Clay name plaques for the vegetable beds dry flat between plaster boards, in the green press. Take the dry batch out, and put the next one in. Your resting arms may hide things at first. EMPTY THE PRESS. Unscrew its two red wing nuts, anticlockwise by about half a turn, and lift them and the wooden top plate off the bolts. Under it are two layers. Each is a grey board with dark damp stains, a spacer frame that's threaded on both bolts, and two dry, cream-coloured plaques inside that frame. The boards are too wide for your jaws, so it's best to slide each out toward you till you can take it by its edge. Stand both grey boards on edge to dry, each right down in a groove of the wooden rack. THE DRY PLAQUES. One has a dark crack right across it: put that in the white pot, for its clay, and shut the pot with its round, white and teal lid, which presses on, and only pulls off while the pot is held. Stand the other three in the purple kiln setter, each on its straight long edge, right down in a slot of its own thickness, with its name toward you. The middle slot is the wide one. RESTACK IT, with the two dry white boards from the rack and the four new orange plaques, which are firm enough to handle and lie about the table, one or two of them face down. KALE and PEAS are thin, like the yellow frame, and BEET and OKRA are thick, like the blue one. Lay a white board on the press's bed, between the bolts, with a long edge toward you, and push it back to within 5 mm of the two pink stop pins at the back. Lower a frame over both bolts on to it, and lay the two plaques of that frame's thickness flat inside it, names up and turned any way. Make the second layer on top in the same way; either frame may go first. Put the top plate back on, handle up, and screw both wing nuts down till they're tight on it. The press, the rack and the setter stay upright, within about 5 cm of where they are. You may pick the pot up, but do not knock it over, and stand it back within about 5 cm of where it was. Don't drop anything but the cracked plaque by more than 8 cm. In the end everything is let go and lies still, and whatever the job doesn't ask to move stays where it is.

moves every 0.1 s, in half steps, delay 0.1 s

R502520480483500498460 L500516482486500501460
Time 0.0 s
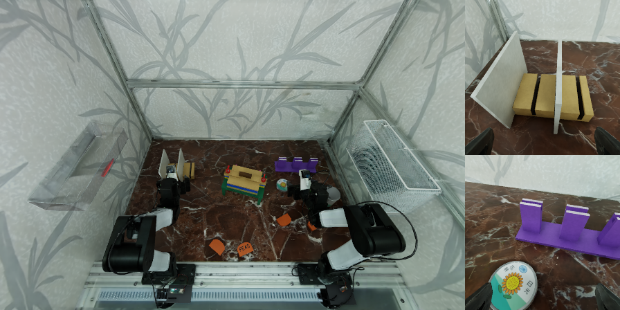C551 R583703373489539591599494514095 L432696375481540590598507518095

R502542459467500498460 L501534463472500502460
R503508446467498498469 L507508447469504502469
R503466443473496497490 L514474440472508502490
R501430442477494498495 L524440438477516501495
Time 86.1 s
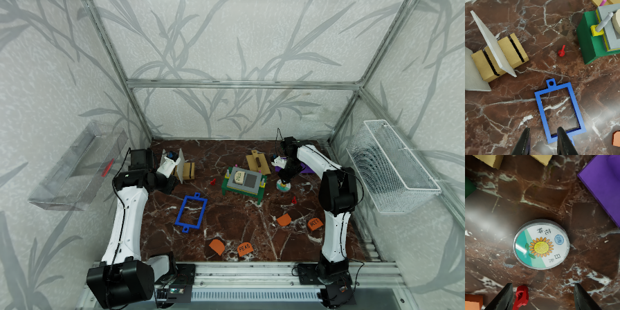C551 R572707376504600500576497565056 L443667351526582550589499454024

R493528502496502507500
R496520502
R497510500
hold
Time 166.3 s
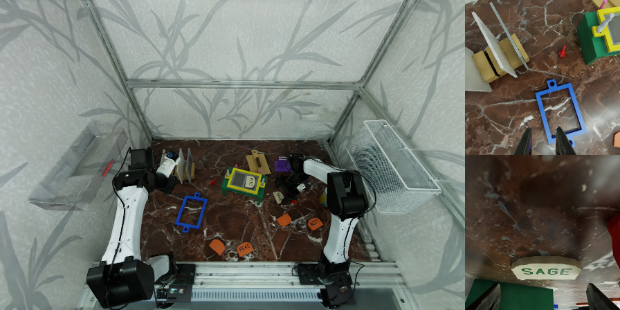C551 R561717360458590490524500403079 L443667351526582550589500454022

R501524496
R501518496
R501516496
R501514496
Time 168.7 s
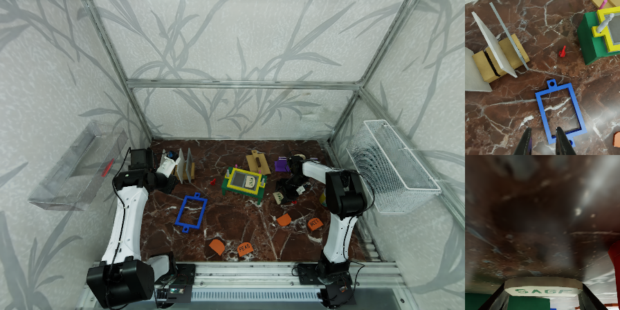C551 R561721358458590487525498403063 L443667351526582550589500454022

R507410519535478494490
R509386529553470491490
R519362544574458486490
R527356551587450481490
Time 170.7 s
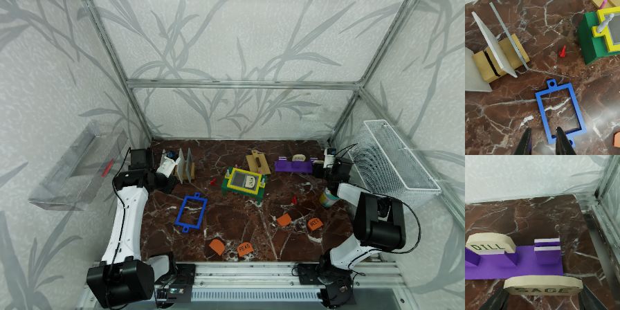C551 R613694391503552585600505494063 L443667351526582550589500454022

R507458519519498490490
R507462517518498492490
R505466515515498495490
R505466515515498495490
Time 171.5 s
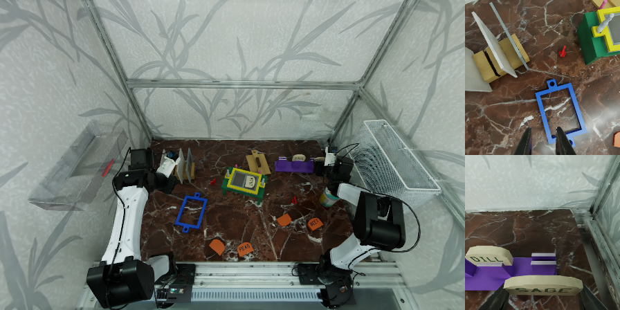C551 R614690393504545589600500495063 L443667351526582550589500454022

hold
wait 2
R500510524
R501518544503500500490
R503520548
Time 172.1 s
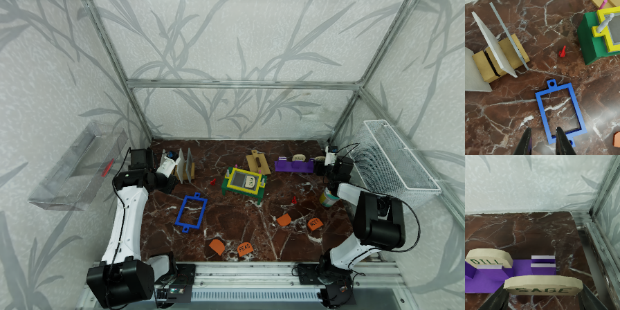C551 R614690394504544590600500495063 L443667351526582550589500454022

R503516548
R501502547
R500496548507500498490
R497498543507500498490
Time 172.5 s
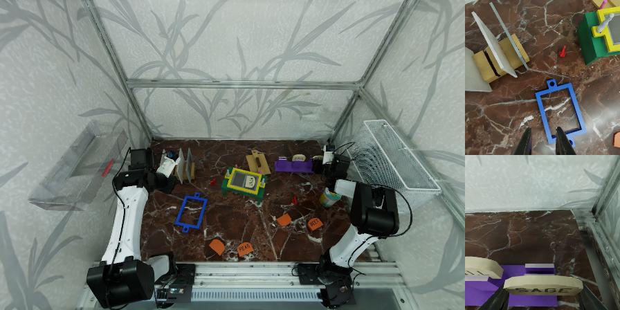C551 R616694400504545589600500495063 L443667351526582550589500454022

R493502534
R494502527
R495502520
R497506516
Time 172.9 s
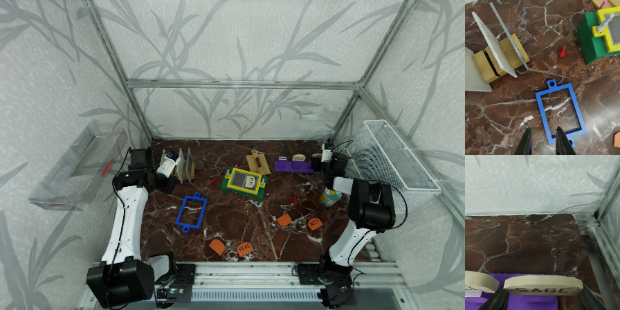C551 R616696404504543590600500496063 L443667351526582550589500454022

R494512513
R495516512
R495514509
R493510507
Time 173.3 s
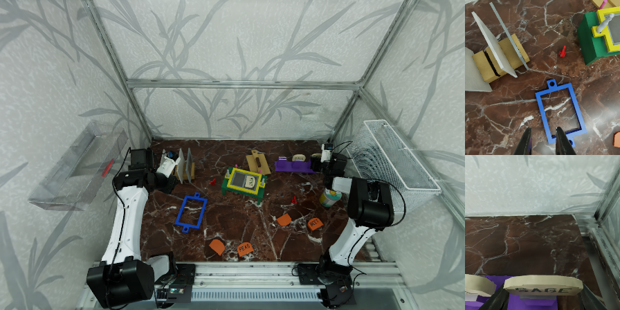C551 R616697405504542590600500496063 L443667351526582550589500454022

R493506507
R493508505
R493508505
R493508505
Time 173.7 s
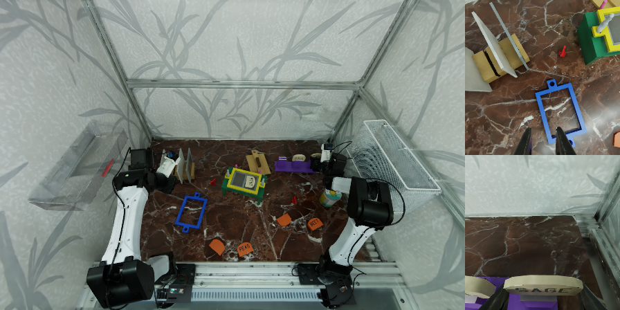C551 R616697405504542591600499496063 L443667351526582550589500454022

R497504503
hold
R501496501
R501496501
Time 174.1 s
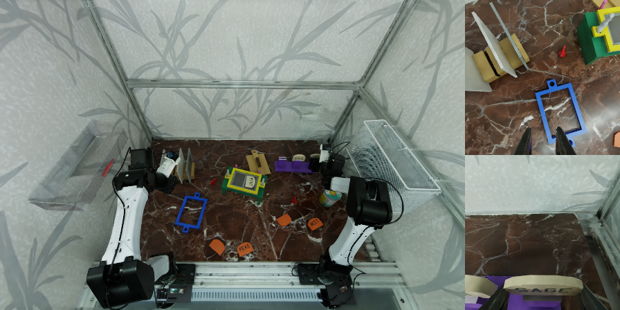C551 R615698405504543590600500496063 L443667351526582550589500454022

R500496503
R500496503
R500496503
hold
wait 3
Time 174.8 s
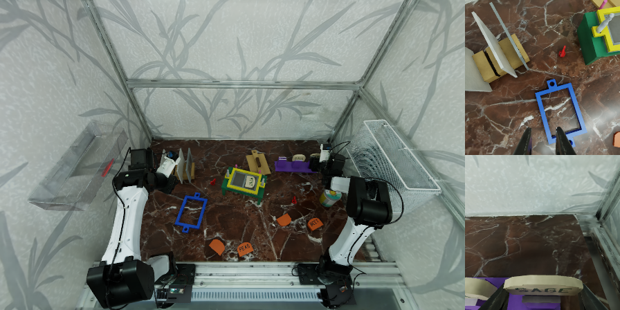C551 R615698406504542591600500495063 L443667351526582550589500454022

hold
R499508499
R499514499
R499520499
R497524497
R496526496
R494530495
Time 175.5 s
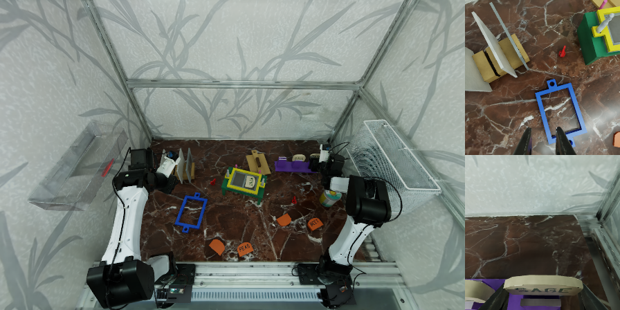C551 R615699407504541591600499495063 L443667351526582550589500454022

R494530492
R497530489493500502490
R496530486490500502490
R496532486490500502490
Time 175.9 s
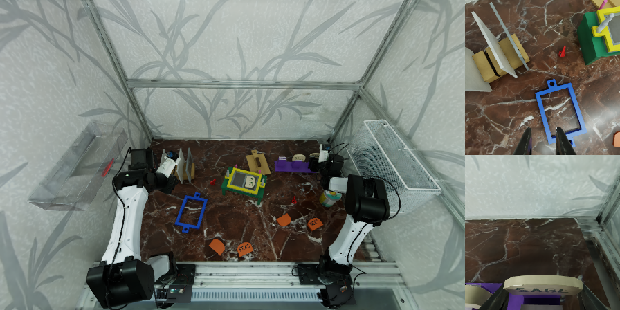C551 R615699408504539592600499496063 L443667351526582550589500454022

R496530486490500502490
R496532486490500502490
R496530486490500502490
R496530486490500502490
R496530486490500502490
R496528486490500502490
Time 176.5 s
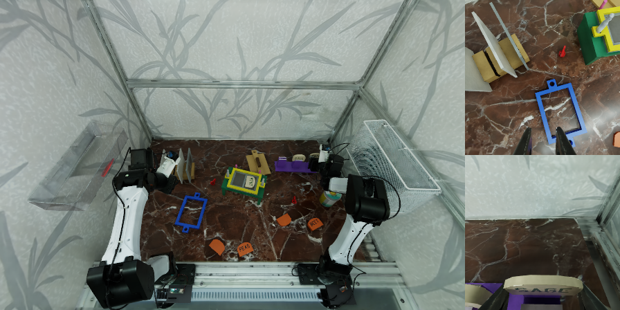C551 R615699407504538592600499496063 L443667351526582550589500454022

R498528487490500502490
R497528489489500503490
R498526490489500503490
R498524490490500502490
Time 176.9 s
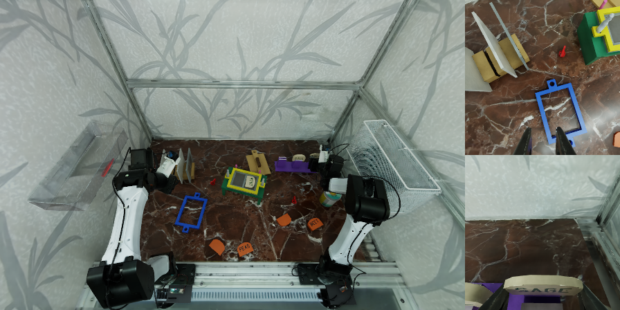C551 R615699407505538593600499495063 L443667351526582550589500454022

R498518490490500502490
R498512490490500502490
R498508490490500502490
R497504489490500502490
R498504487490498502490
R498502490492498500490
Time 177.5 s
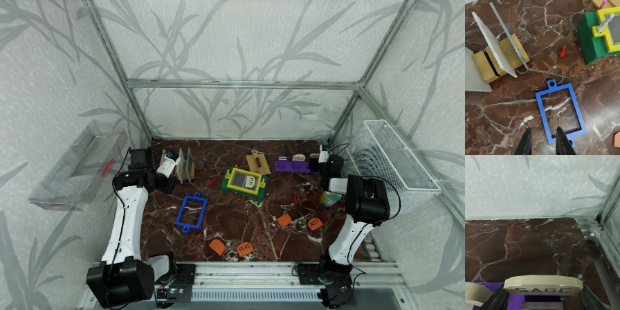C551 R615699407504538592600500495063 L443667351526582550589500454022

R498502490492500500490
R500502492494500500490
R500502492494500500490
R498502493
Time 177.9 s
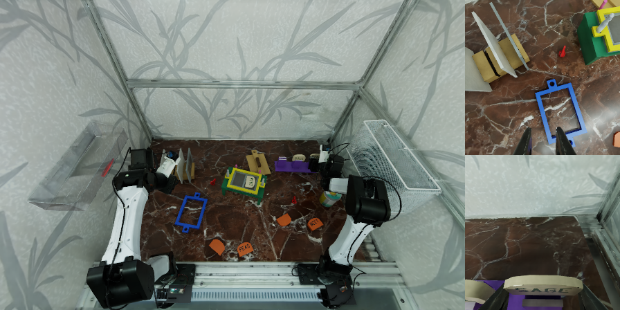C551 R615699406504539592600500495063 L443667351526582550589500454022

R498502493
R498502493
R498502496
R500492500
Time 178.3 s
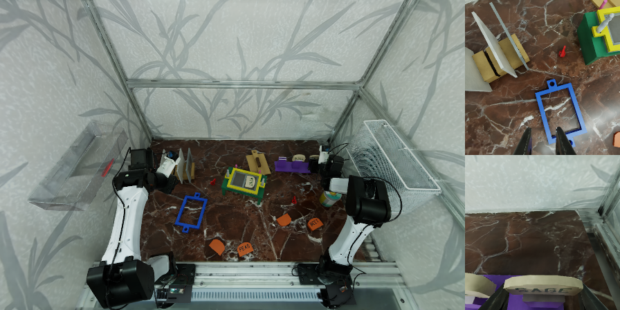C551 R614701405504544590600501495063 L443667351526582550589500454022

R503478508507500498490
R503478508507500498490
R500484506506500500514
R500490503503500500513
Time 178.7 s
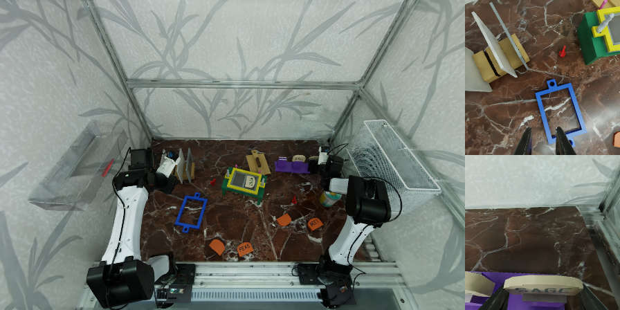C551 R614702404504545589600500495063 L443667351526582550589500454022

R498490485499498501512
R497470479501498501500
R497440465502498504500
R495406458505498507500
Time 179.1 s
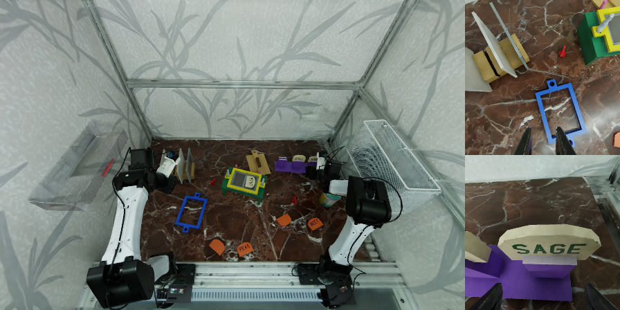C551 R612711397502558581600503495075 L443667351526582550589500454022

R500382479506500511500
R510380498504504514500
R496404507492510517500
R476418508485514516500
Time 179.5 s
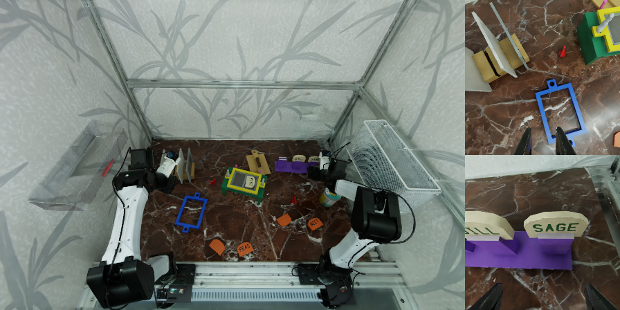C551 R610702390499565576599508495075 L443667351526582550589500454022

R429420501481514512500
R388416499479512508500
R362412498480512504500
R358410496482516502500
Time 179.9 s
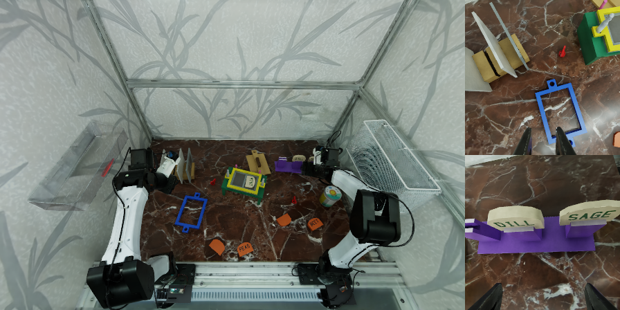C551 R596697387496579561599513490075 L443667351526582550589500454022

R362416492482520500500
R362424489479522500500
R363442485474522499500
R363456482470522500500
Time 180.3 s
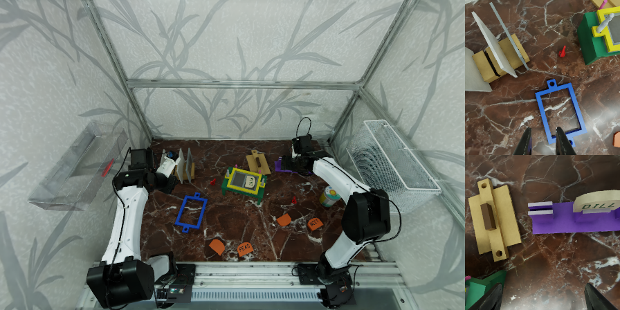C551 R569686383496588548599511489075 L443667351526582550589500454022

R363460479470520500500
R362458483473520500500
R372466487477518501500
R382476488480516501500
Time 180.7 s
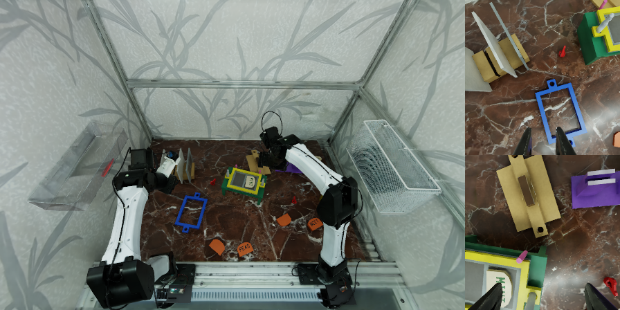C551 R543681379499595531599506484075 L443667351526582550589500454022

R398496497486516506500
R404510508493514510500
R429524493492512509500
R446530476491508508500
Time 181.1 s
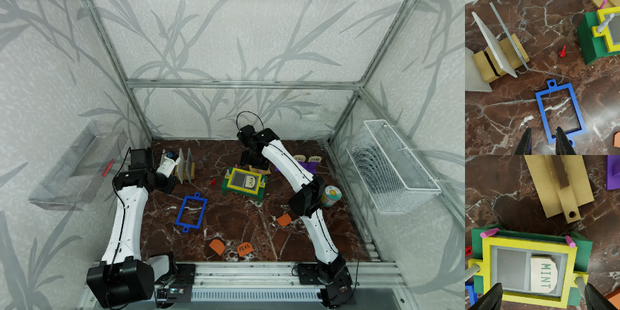C551 R525682378500598522598505480075 L443667351526582550589500454022

R476532467489506503500
R492530476493506502500
R502500489502506507500
R504468501512506514500
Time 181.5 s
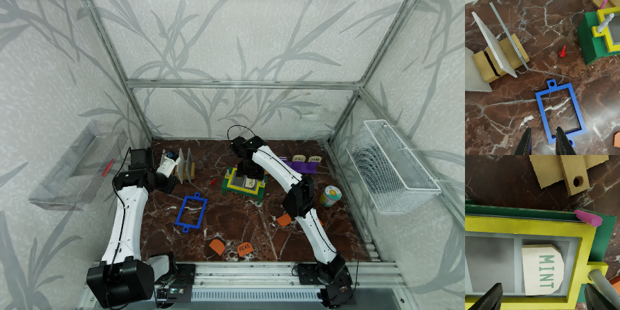C551 R525695368509599505597492479075 L443667351526582550589500454022

R492448517521506519500
R490448523521506516500
R490460526518504513500
R489468528516504512500
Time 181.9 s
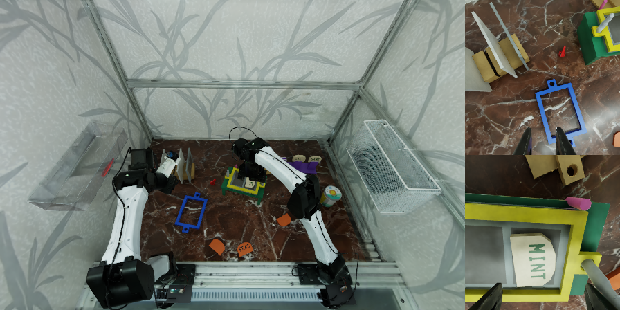C551 R526694366507600504597494478075 L443667351526582550589500454022

R487468529516504512500
R487468529516504512500
R487470526516502512500
R487472523516502512500
R491476519513502509500
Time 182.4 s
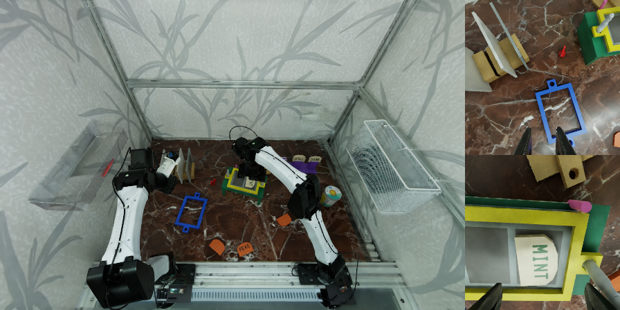C551 R525692367505600507597497477075 L443667351526582550589500454022

R496488513507502504500
R500504506
R503512503
R503512503
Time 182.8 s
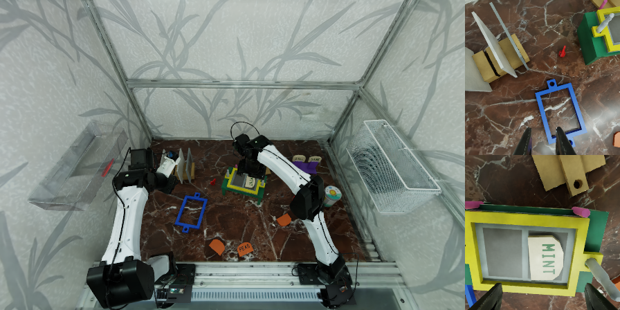C551 R523688369501599513597502476075 L443667351526582550589500454022

R503510503
R503510503
R501510501
R501512501
R501514499
R501512499
R503506497
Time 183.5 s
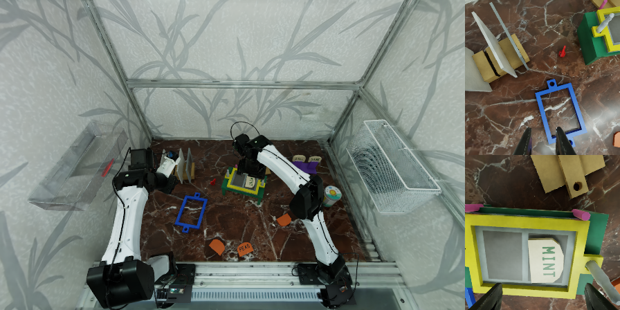C551 R524689369502599513597501476075 L443667351526582550589500454022

R503502497
hold
hold
R501512499500498500476
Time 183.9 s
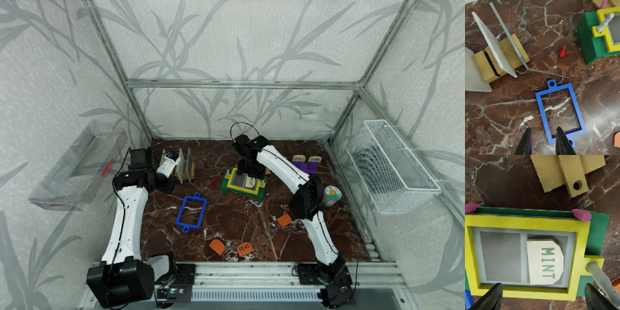C551 R524690369502599512597501476075 L443667351526582550589500454022

R501522499500496500476
R501528501500496500487
R499516504503496503500
R495504509506494505500
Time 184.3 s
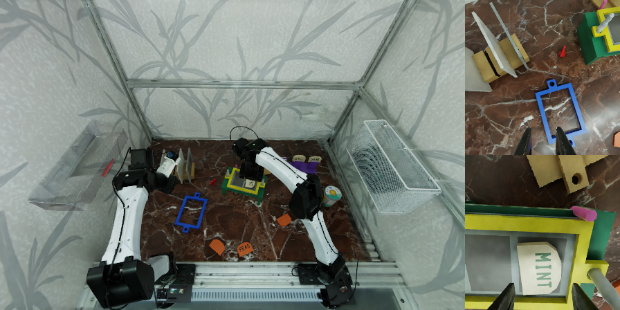C551 R525695368505599509597497476052 L443667351526582550589500454022

R495504506506494505500
R495502506506494505500
R495500506506494505500
R495490506507494507500
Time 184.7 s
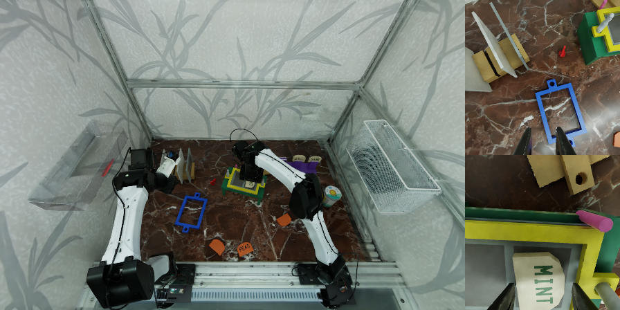C551 R525699369505599509597497477052 L443667351526582550589500454022

R493484505506496505500
R495480503506496505500
R495480503506496505500
R495480503506496505500
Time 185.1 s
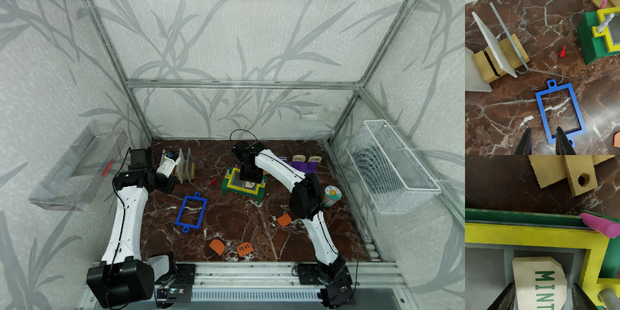C551 R525700369505599509597497478052 L443667351526582550589500454022

R495480503506496505500
R496480502506496505500
R499482499504498504500
R499486499
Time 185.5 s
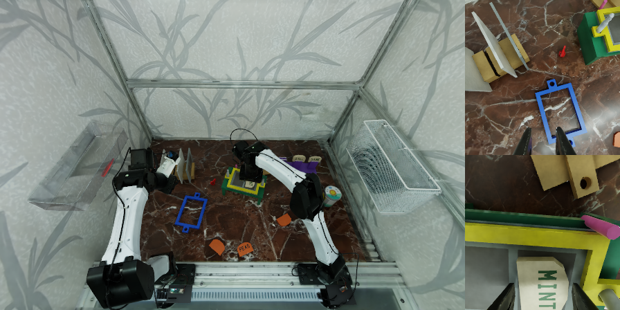C551 R524699370504599511598499479052 L443667351526582550589500454022

R499494499
hold
R499504499
R500504497
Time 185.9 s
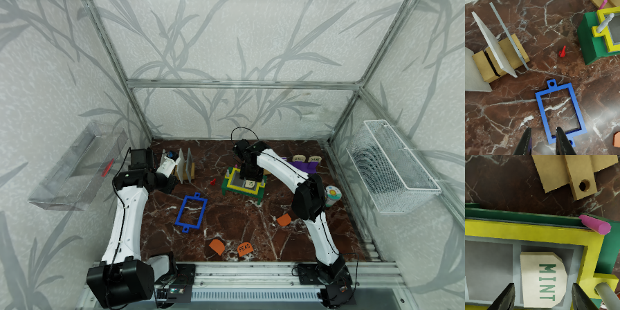C551 R524697370502599512598500479052 L443667351526582550589500454022

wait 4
R499508499
R499514499
R499518499
R496514502
R495506503
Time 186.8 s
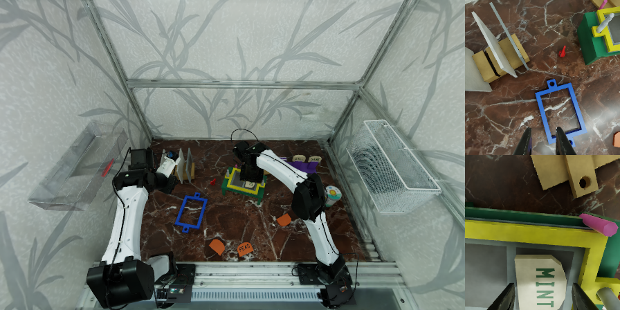C551 R525700369503599511598499480052 L443667351526582550589500454022

R495500503
R496500502
hold
hold
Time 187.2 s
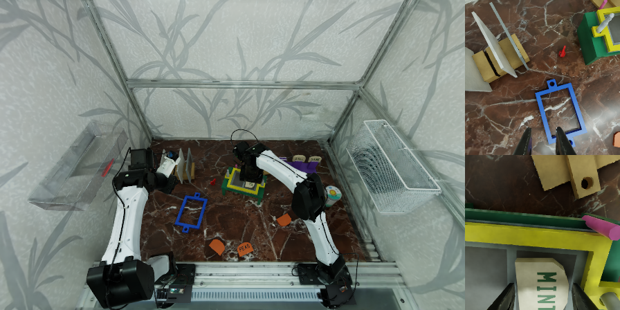C551 R524700369503599512598500480052 L443667351526582550589500454022

hold
hold
R500500500500500500460
R500500500500500500460
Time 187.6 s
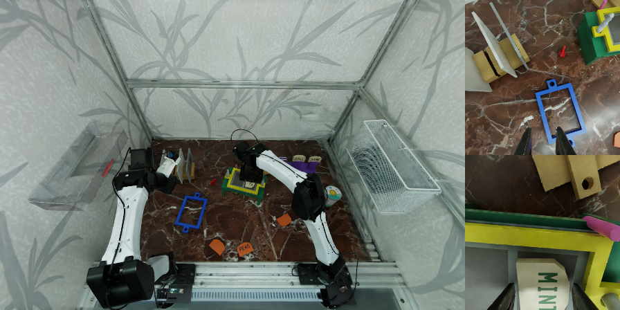C551 R524700370503599512598500480047 L443667351526582550589500454022

R500500500500500500460
R500500500500500500460
R500500500500500500460
R505496494497500497490
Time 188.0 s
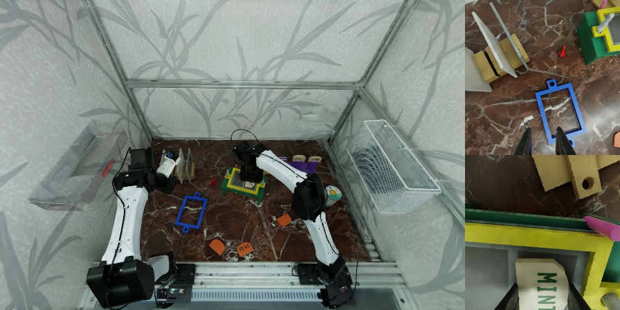C551 R524700370503599512598500480043 L443667351526582550589500454022

R509494487494500497490
R516474479491500495490
R518452474488500492490
R504426496499498499490
R486414522509498505490
